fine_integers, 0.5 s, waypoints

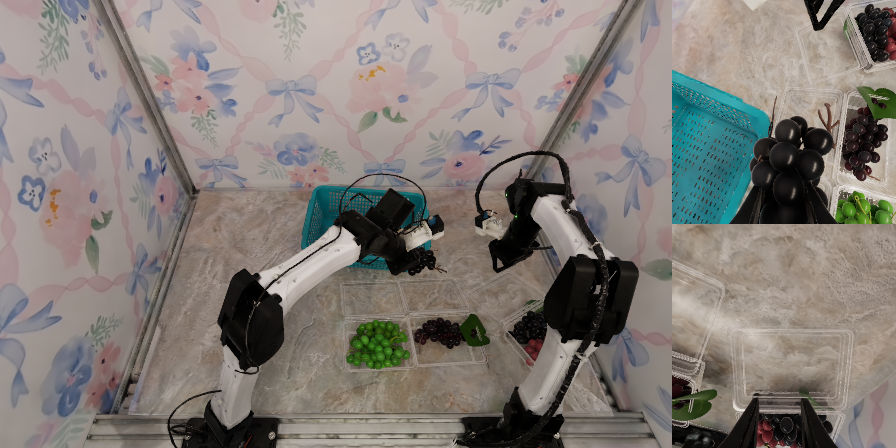R 362 -352 124, -5 -2 -100, 47 -88 -1, 29. L 339 -105 195, 23 -61 -76, -95 -29 -5, 26. Camera -122 78 888, 63 0 -78, 0 -100 0
36245,-35222,12372,30424,7580,-850,2923,33948,-10473,19460,21075,-15875,8255,2575

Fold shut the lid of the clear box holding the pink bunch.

36290,-35158,12364,30420,7462,-1052,3000,20298,-17558,14599,21889,-15973,6755,0
